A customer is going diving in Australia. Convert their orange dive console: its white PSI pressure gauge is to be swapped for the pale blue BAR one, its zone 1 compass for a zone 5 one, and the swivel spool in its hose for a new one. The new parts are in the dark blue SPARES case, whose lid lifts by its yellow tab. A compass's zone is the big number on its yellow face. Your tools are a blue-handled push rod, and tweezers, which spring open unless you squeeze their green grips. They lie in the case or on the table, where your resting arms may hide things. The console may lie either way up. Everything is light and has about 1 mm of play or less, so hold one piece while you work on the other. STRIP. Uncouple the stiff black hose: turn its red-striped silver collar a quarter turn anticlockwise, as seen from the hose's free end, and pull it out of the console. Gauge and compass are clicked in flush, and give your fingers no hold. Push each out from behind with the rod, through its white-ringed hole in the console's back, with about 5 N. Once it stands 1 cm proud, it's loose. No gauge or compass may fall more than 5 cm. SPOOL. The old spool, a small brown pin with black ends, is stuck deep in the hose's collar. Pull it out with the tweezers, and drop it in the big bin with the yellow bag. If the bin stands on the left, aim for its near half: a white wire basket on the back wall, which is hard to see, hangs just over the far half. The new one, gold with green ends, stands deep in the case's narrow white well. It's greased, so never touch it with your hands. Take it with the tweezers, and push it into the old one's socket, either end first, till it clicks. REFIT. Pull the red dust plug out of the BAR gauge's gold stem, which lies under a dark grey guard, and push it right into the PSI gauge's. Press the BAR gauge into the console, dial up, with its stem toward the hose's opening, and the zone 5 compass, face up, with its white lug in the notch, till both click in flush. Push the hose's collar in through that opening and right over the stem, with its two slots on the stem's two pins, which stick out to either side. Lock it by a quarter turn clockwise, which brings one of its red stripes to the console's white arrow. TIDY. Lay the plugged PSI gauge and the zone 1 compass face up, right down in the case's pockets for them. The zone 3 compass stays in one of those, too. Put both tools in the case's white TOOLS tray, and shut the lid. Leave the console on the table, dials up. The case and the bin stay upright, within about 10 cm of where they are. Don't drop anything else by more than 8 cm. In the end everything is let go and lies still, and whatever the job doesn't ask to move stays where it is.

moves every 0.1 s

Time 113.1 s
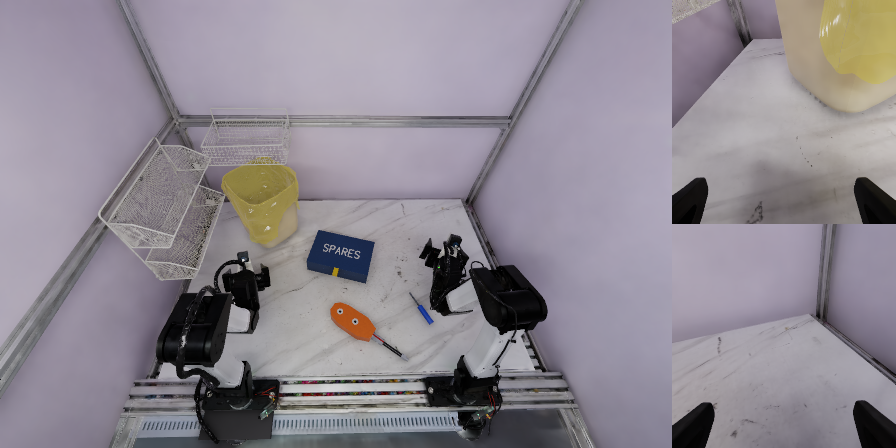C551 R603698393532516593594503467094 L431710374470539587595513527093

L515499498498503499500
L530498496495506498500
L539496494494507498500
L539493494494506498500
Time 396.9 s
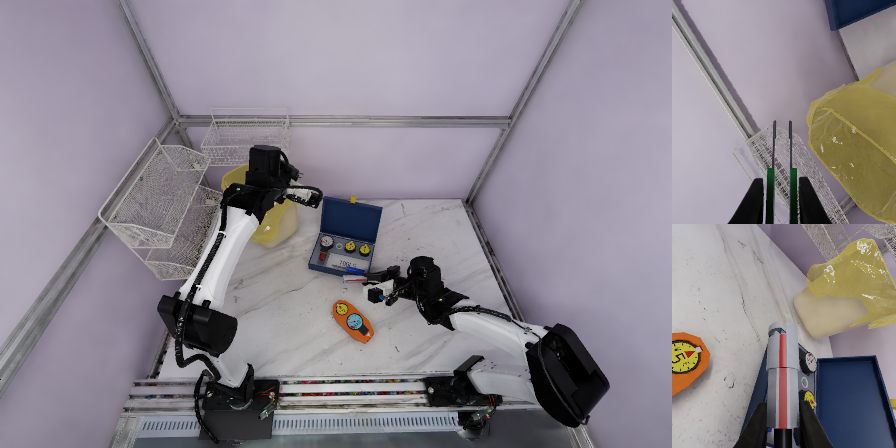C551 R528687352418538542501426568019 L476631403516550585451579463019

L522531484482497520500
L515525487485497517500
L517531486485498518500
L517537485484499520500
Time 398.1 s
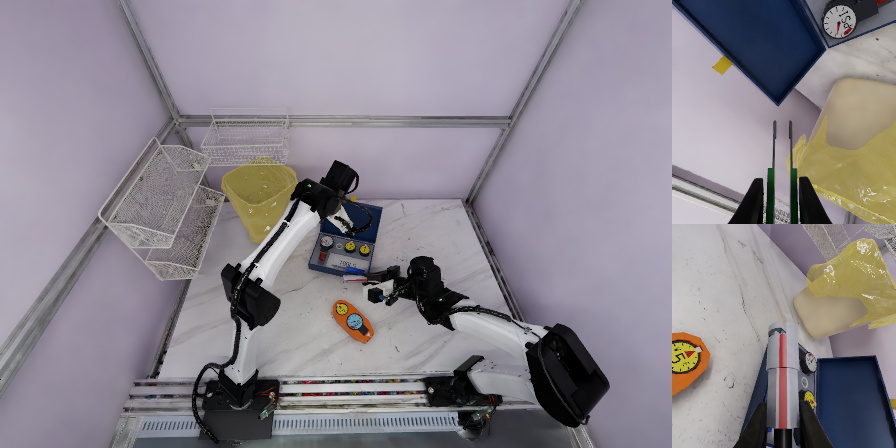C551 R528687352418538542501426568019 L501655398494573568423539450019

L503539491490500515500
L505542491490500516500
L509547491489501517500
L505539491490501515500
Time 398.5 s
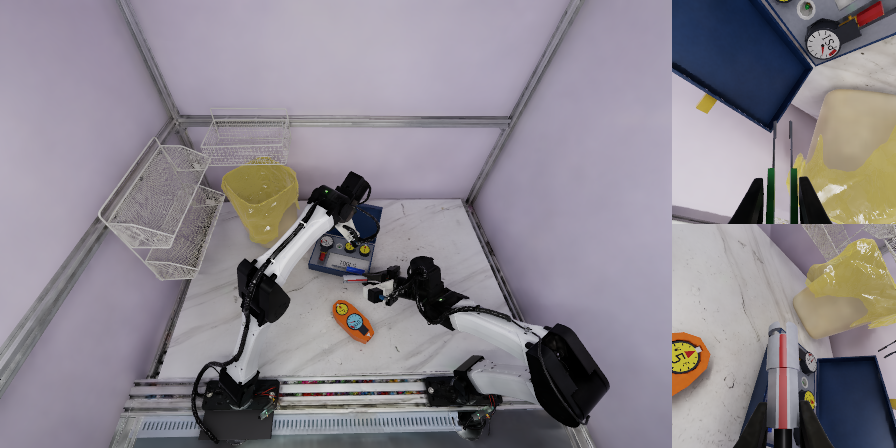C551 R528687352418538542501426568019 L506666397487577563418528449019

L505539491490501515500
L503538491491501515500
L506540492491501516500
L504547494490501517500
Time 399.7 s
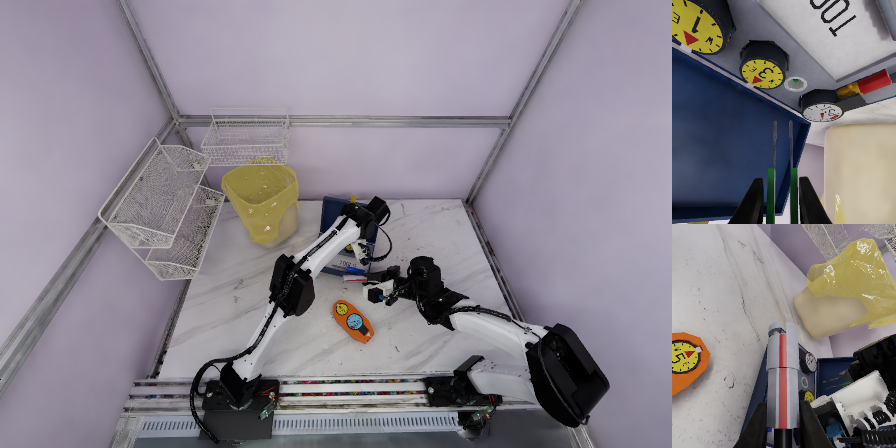C551 R528687352418538542501426568019 L515692399476580554413507451019

L489517501497499507500
L488516501497499507500
L487519501496499507500
L486522501495499508500
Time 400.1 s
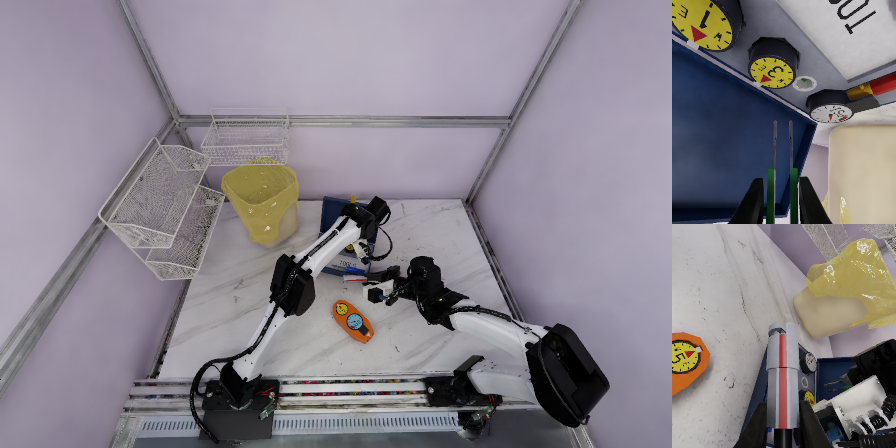C551 R528687352418538542501426568019 L516693401477579556413509452019

L485524500494499508500
L485522498494499508500
L486517496495500508500
L486514494495500508500
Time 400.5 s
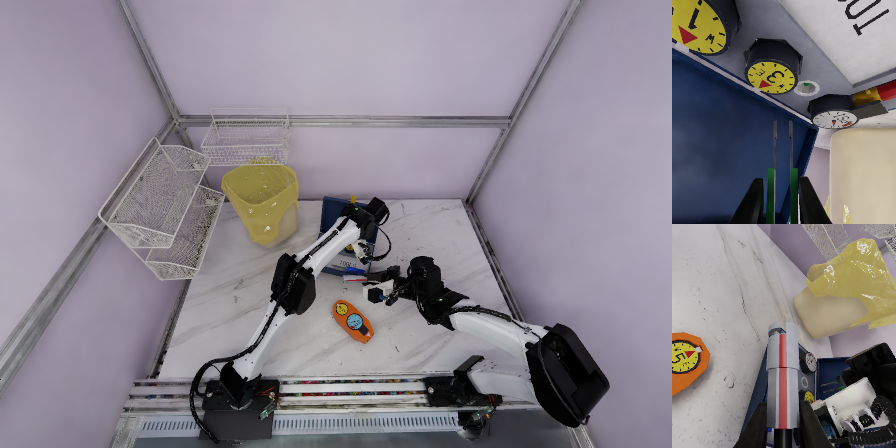C551 R528687352418538542501426568019 L516696402476580556413508452019

L486514493494500508500
L486510494495499507500
L486509494495499507500
L487509494495499507500
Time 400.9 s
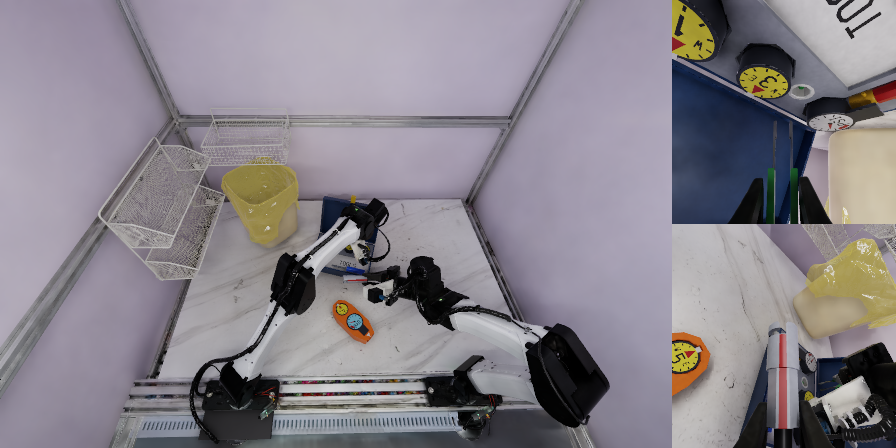C551 R528687352418538542501426568019 L515696402474580555413505451019

L489509495496499506500
L493507496497500504500
L497504497
L499502498
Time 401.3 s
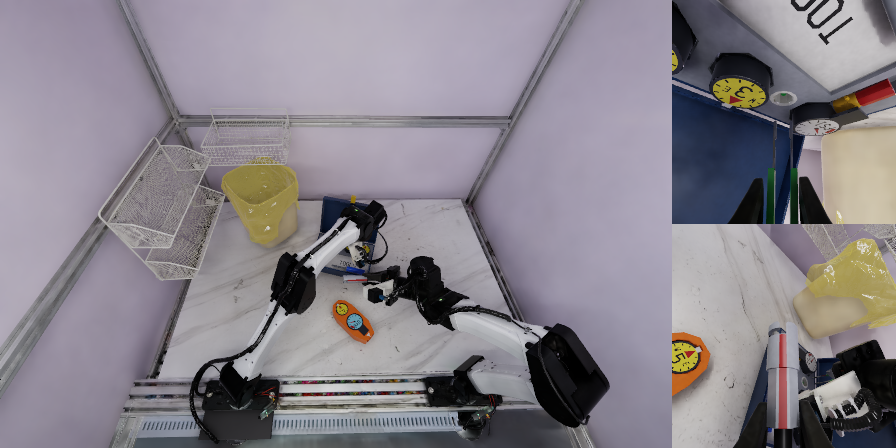C551 R528687352418538542501426568019 L512699401471580552413500451019

hold
L501497500
L501497500
L501498500
L501498500
L501498500
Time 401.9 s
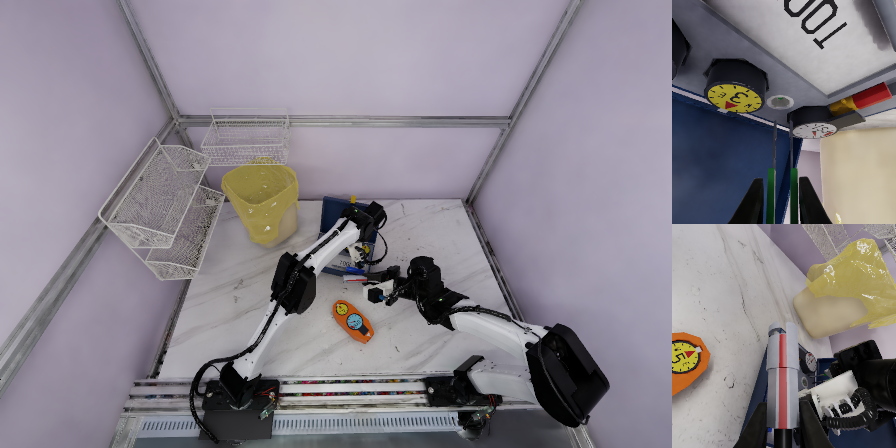C551 R528687352418538542501426568019 L512700400470581551413499451019

L501496501
L501496501
L502496501
L502499502
L501502503
L501503504
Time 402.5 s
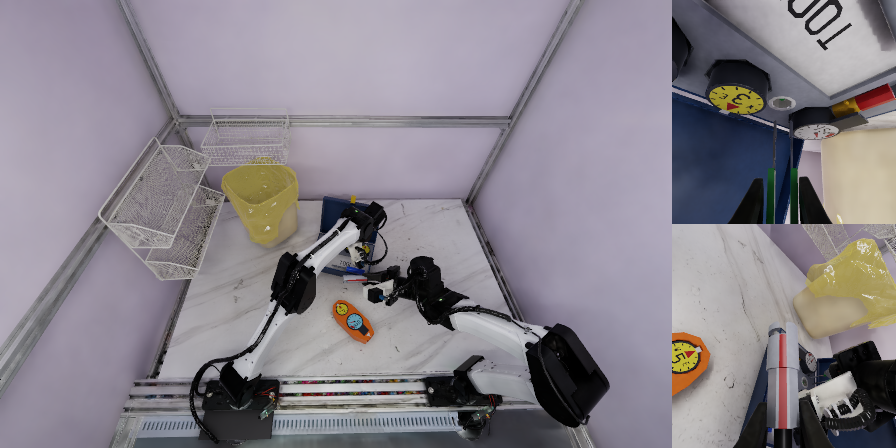C551 R528687352418538542501426568019 L512700401470580552413499451019

L501505504
L501506505
L500507505
L500508503
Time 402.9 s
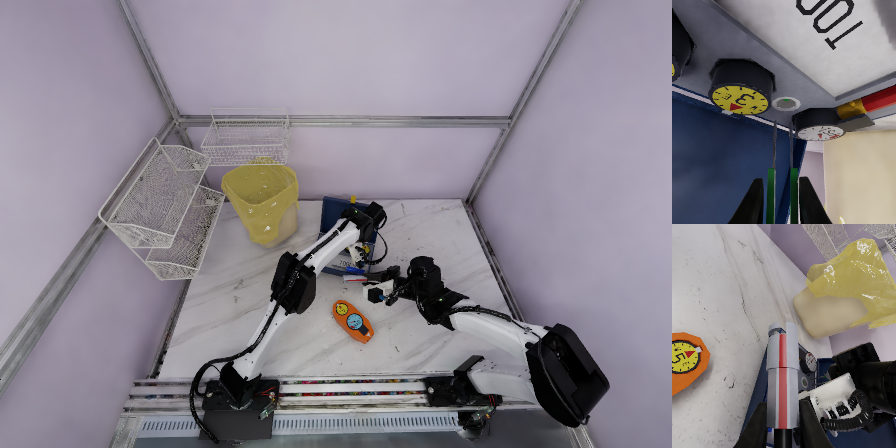C551 R528687352418538542501426568019 L513701402471580552413500451019

L500507502
L500506501
L500505501
L500506501
L499505501
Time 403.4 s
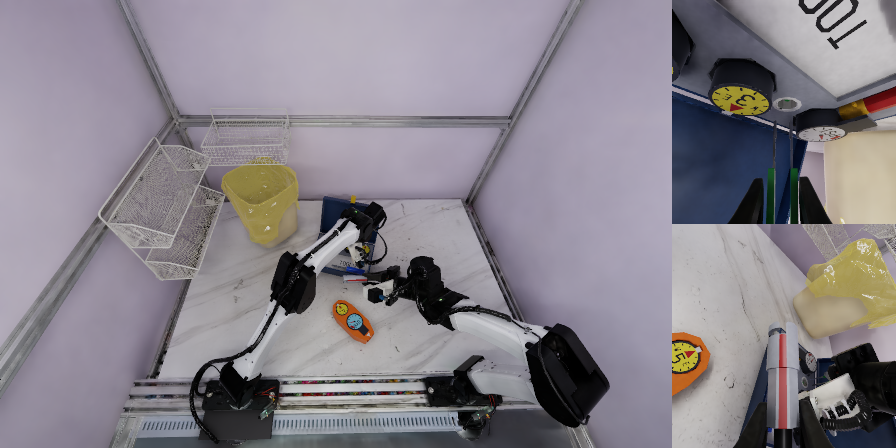C551 R528687352418538542501426568019 L513701402471580553413501451019

L500505501
L500506500
L500505500
L500505500
L500504500
L500503500
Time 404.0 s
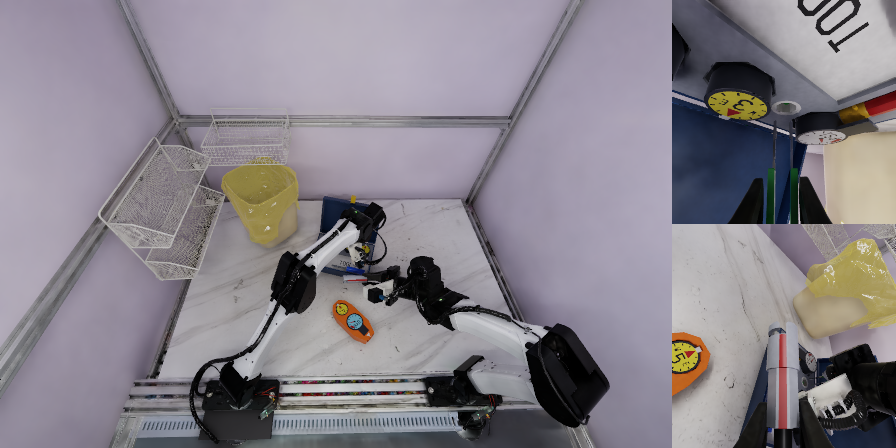C551 R528687352418538542501426568019 L512702402471580552413500451019

hold
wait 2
L500500498
L499500497
L499499497
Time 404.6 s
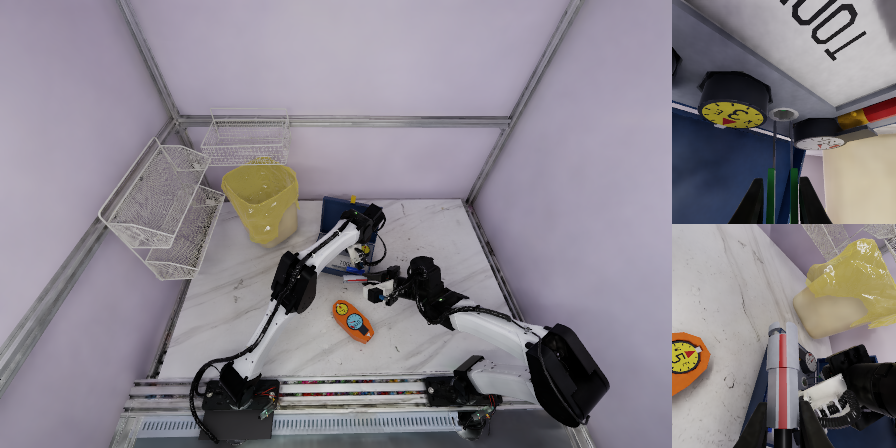C551 R528687352418538542501426568019 L512704402470581551413498451019

L500495499
L502491500
L502490500
L502490500
L501491500
L501491500
L501491500
L501491500
L501491500
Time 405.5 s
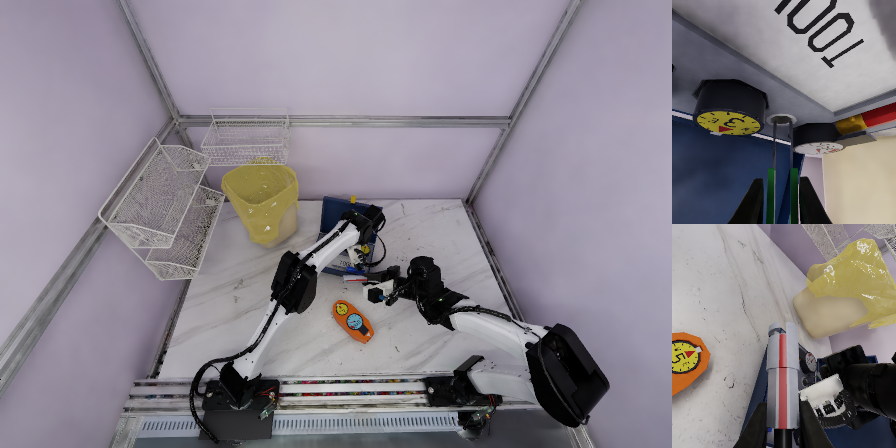C551 R528687352418538542501426568019 L512704402470581551413498451019

L501492500
L501493500
L501495500
L501498500
